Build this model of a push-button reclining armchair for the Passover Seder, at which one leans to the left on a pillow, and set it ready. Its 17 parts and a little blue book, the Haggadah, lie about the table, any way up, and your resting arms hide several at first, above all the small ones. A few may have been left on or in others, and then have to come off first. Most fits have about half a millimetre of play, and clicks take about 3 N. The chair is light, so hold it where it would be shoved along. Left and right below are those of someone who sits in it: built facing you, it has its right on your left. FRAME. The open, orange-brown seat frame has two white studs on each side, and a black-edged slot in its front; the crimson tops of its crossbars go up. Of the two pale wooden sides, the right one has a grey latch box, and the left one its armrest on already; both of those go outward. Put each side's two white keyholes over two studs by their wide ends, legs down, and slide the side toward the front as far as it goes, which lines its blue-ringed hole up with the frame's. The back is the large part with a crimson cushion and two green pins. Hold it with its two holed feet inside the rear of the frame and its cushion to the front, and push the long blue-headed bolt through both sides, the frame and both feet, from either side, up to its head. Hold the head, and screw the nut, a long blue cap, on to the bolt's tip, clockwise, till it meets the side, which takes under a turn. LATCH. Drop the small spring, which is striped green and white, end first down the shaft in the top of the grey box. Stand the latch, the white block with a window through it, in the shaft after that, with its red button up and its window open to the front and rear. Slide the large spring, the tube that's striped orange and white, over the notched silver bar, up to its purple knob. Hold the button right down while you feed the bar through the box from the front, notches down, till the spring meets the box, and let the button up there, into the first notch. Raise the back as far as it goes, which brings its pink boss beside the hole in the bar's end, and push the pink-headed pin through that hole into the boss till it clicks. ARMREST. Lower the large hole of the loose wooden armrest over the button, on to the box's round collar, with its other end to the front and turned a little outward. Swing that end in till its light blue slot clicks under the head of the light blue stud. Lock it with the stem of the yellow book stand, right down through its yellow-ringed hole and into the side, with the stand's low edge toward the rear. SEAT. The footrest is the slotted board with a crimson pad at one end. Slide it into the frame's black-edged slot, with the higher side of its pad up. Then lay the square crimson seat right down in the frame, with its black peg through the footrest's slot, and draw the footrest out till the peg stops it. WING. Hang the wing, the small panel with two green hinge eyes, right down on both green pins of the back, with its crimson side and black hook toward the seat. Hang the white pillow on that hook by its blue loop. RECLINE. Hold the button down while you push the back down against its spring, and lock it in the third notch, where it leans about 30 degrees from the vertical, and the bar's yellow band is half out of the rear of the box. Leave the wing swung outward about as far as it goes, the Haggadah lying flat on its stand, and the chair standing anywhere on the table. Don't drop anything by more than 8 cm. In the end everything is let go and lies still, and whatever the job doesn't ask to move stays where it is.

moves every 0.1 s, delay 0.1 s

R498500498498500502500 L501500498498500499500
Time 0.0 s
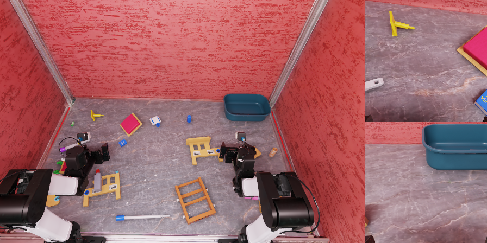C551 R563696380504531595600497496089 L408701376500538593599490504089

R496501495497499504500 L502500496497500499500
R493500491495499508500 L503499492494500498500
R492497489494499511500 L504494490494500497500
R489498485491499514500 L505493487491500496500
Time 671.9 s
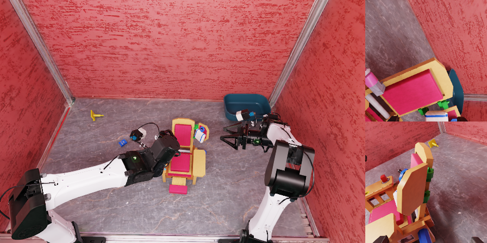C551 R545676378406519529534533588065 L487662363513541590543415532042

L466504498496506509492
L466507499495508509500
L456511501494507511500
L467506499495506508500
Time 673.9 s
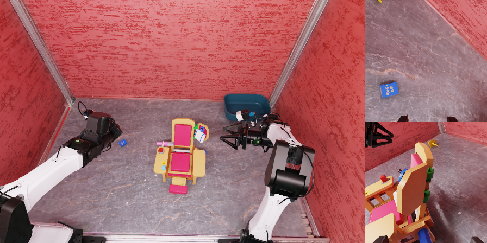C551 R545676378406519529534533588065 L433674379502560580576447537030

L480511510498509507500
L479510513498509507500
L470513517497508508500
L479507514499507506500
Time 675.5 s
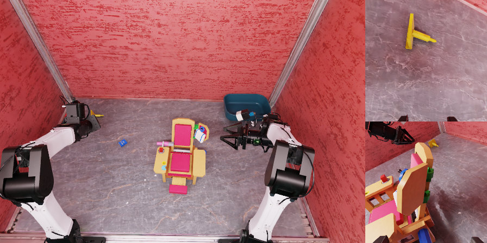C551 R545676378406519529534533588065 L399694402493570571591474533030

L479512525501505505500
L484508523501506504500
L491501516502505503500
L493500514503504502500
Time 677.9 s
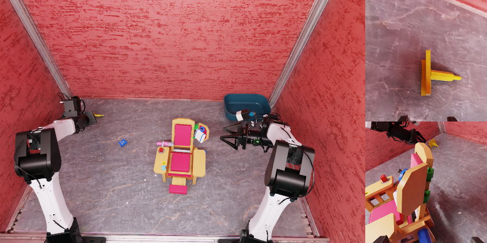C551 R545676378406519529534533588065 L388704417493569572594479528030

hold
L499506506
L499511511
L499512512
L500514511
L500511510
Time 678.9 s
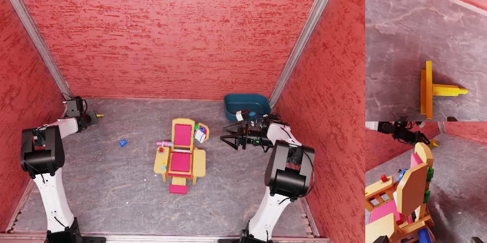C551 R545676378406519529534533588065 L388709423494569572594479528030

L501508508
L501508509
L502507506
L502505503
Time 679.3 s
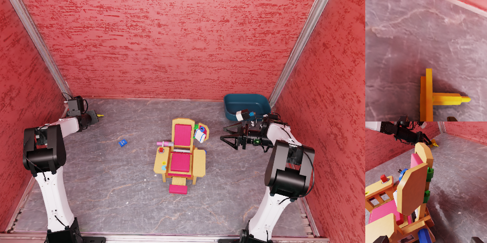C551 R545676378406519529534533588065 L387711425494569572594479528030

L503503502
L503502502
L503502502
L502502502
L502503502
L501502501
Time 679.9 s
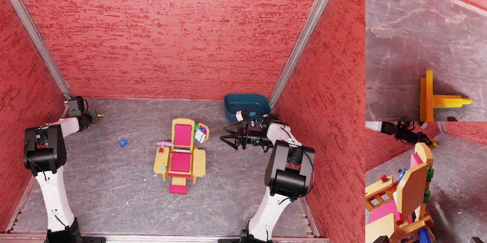C551 R545676378406519529534533588065 L387712425494569572594479528030

hold
hold
hold
L501500500500500500470
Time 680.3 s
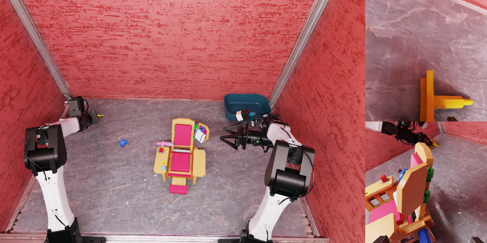C551 R545676378406519529534533588065 L387712425494569572594479528030

L501500500500500500470
L501500500500500500489
hold
hold
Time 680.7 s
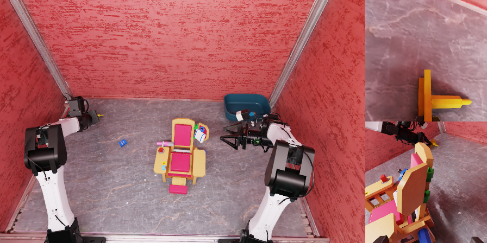C551 R545676378406519529534533588065 L387712425494569572594479528004

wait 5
L501493497
L502486495
L507475490500501502497
L512464486501503503497
L521452477504508506497
L525443473508513509497
L529443470510517513497
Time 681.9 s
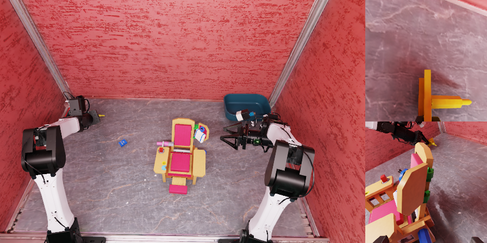C551 R545676378406519529534533588065 L392707420495569572595481525004

L531444472513520515497
L533450473514521515497
L534454474514522516497
L533457475515523516497
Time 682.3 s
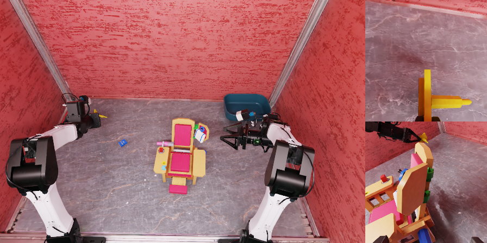C551 R545676378406519529534533588065 L399696411499564577599490510004

L533459476515523516497
L532461476515523516497
L533463476516523516497
L533465476516524516497
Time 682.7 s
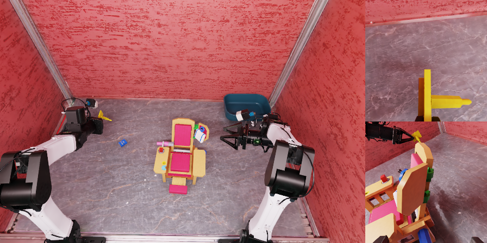C551 R545676378406519529534533588065 L409687401509555583599505486004

L533467475516524517497
L533468476515524517497
L534469475515524516497
L534471474515524516497
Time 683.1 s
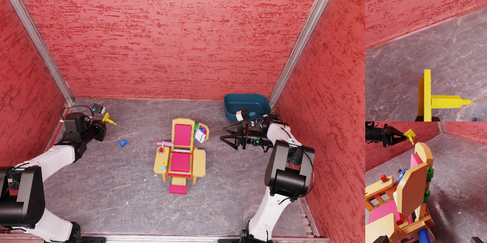C551 R545676378406519529534533588065 L417682394519548586593519469004

L534474473515524516497
L535477472515524516497
L535478472515523516497
L535479471515523516497
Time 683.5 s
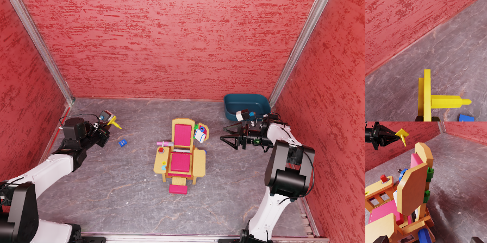C551 R545676378406519529534533588065 L427676385533541585579537451004

L535479470515523515497
L535480470514523515497
L536482469514524515497
L537485468513524516497
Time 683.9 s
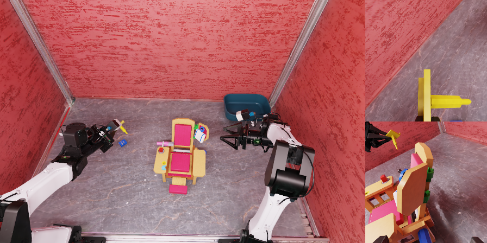C551 R545676378406519529534533588065 L437670378546535582561554442004

L537491465512523516497
L538494464511523516497
L538496463510522516497
L526498473507516511497
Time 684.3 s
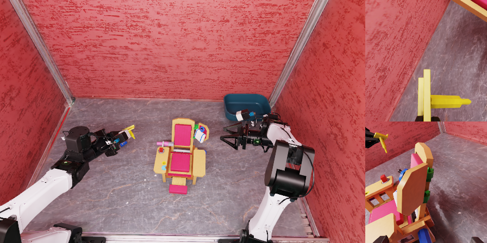C551 R545676378406519529534533588065 L447666370557532576542568439004

L526500473507515511497
L528501471507515512497
L524501474506513510497
L526500473506513510497
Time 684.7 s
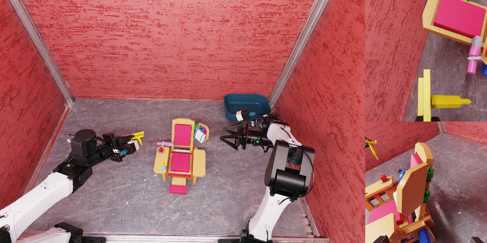C551 R545676378406519529534533588065 L459664361567533566521577440004

L526501474507512510497
L525501476506511510497
L527500477507510509497
L523500482507508508497
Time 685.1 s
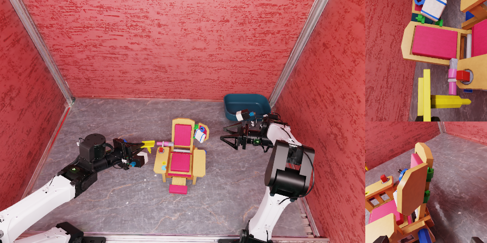C551 R545676378406519529534533588065 L467665355572536559507581442004

L523499484507508507497
L513498490505505505497
L510500495504502503497
L510500498503501502497
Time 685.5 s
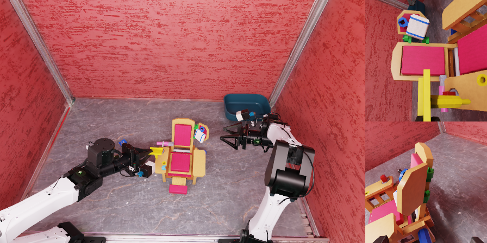C551 R545676378406519529534533588065 L475667349575538554496584446004

L513499497503501501497
L511497499504501500497
L508493500504500499497
L507493502504500498497
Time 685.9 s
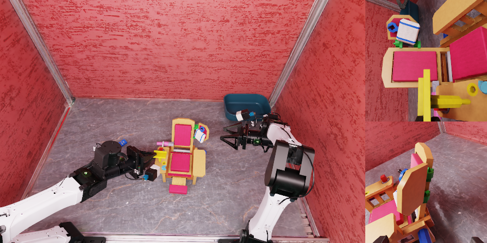C551 R545676378406519529534533588065 L479670347574541553492584446004

L507494502504500498497
L507495503504500497497
L506495502503500497497
L504494502503499497497
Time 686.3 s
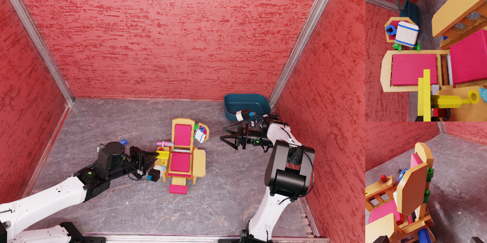C551 R545676378406519529534533588065 L481671348574541553492584447004

L502494500502499498497
L500493500502500498497
L500494500
L500494500
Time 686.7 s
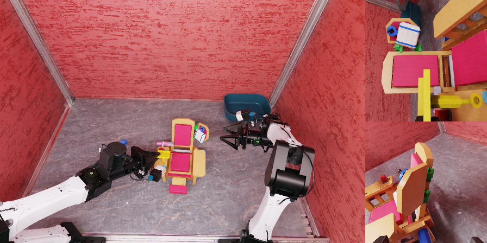C551 R545676378406519529534533588065 L482671348574540554492585448004

L500494499
L500494499
L500495499
L500496499
L499497498
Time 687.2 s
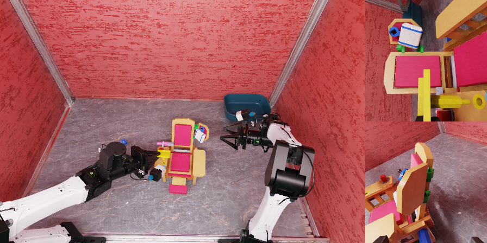C551 R545676378406519529534533588065 L482670348574539554493585448004

L500497498
L500498498
hold
L500502499
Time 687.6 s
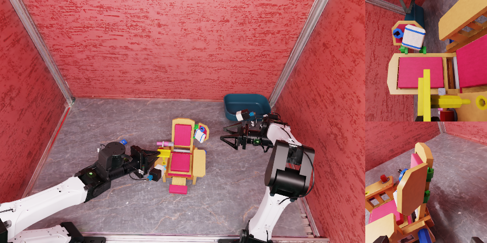C551 R545676378406519529534533588065 L482669348575538554494586449004

L500502499
L499502499
hold
L499502500
L500502500
L500502500
L500502500
L499505501
L498508501
L498509502
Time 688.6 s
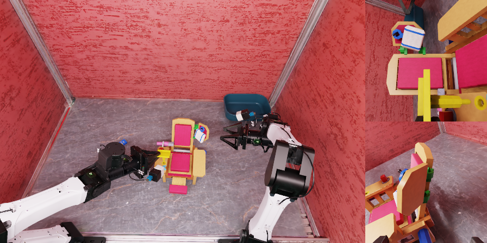C551 R545676378406519529534533588065 L482669347575538554494586449004

L499509503
L499508504
L499508505
L499507504
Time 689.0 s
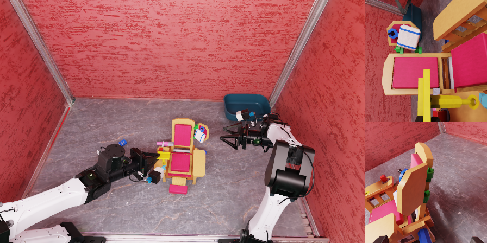C551 R545676378406519529534533588065 L482671347576538553494586449004

L499504504
L500503504
L500503504
L499504504
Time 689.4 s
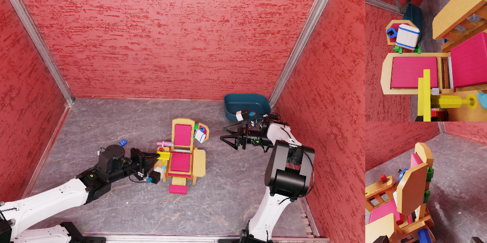C551 R545676378406519529534533588065 L482672347576537554494586449004

L499503503
L500501502
hold
hold
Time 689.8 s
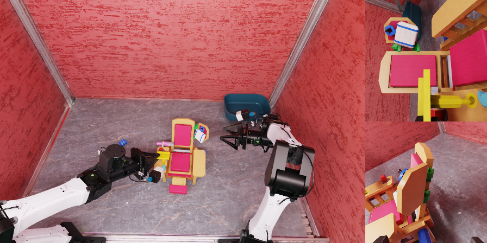C551 R545676378406519529534533588065 L482673348575538554494585448004

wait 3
L500500500
L500501500
L501503500
L501504500
L500506499
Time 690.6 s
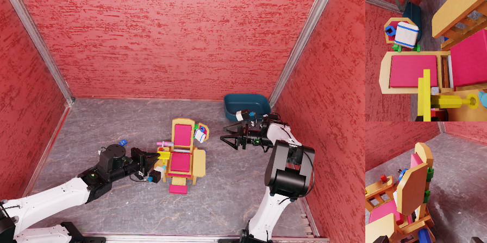C551 R545676378406519529534533588065 L482673348575537554494586449004

L500506498
L500506498
L500505498
L500504498
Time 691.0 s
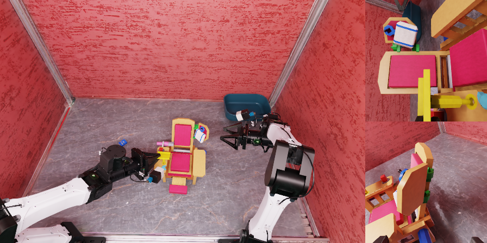C551 R545676378406519529534533588065 L482674348575537554494586449004

L500504498
L500504498
L500503499
hold
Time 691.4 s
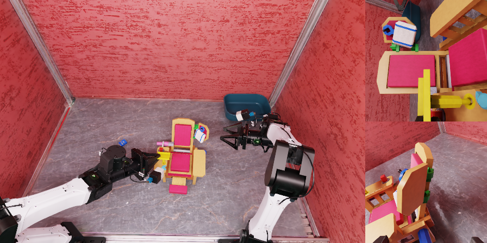C551 R545676378406519529534533588065 L482674348575537554494586449004

hold
L499502500
L499503500
L499504500
L500505500
L500506500
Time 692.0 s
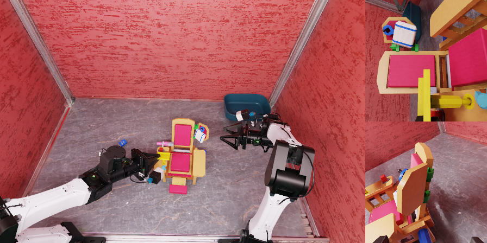C551 R545676378406519529534533588065 L482674348576537554494586449004

L500507500
L499506500
L499506500
L499506500
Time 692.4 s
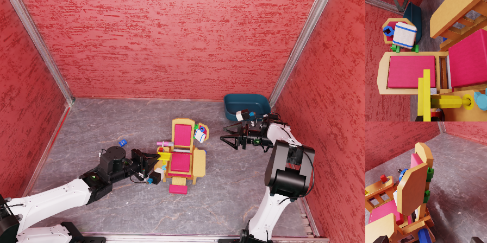C551 R545676378406519529534533588065 L482675348576536554495586450004

L499506500
L499506500
L499506500
L499506500
L499506500
L499506499
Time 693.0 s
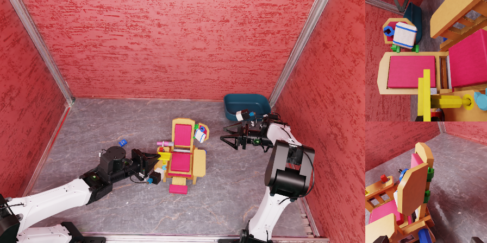C551 R545676378406519529534533588065 L482675348576536554495587450004

L499506499
L499505499
L499505499
L499505499
L499502499
L499499499
L499496499
L500487500
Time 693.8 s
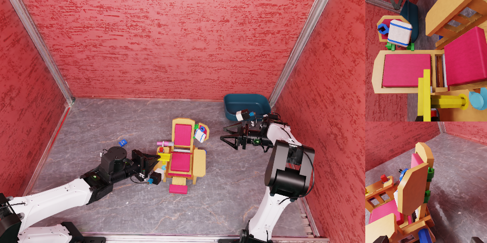C551 R545676378406519529534533588065 L482676348575538554494586449004

L500485500
L500482499
L500482499
L500483499
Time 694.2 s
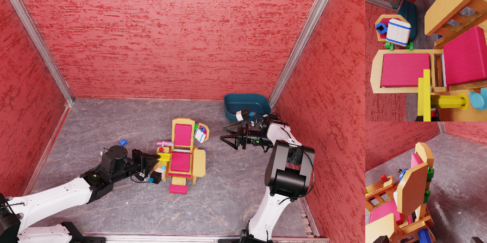C551 R545676378406519529534533588065 L482676348575540553493585447004

L500482499502500497497
L500483499502500497497
L500482499503500497497
L500483499503500498497
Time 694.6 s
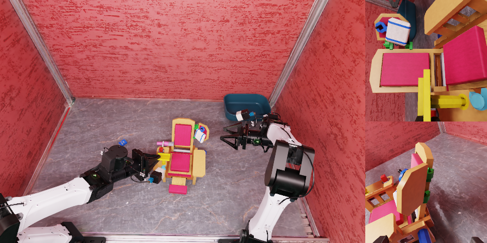C551 R545676378406519529534533588065 L482676348574540553493584447004

L501483499503500497497
L502484500503501497497
L503485501503501497497
L504486502503501497497
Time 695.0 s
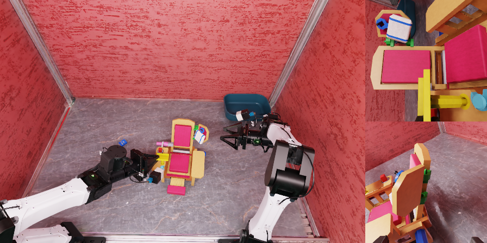C551 R545676378406519529534533588065 L481675348573541554492584446004

L504488502503501497497
L503493501502501498497
L502496500
L502496500
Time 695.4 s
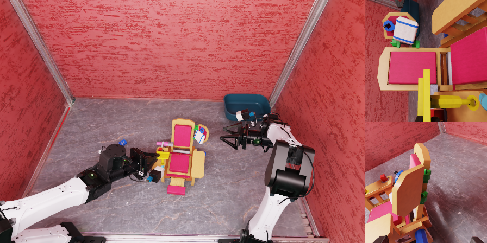C551 R545676378406519529534533588065 L481673348574540555493585447004

L502496500
L502497500
L501498500
hold
